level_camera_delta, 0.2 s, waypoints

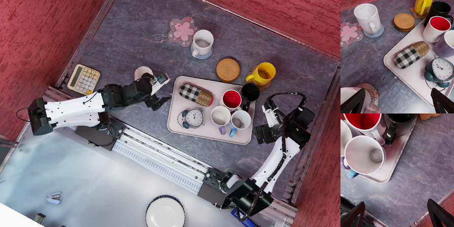R 380 1117 157, -7 97 24, 96 0 28, 94. L -35 1119 320, 66 66 37, 52 -3 -85, 95. Camera 1299, 0 98 19, 100 0 0

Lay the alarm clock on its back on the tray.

R500500500500500500501 L422508555487466521499
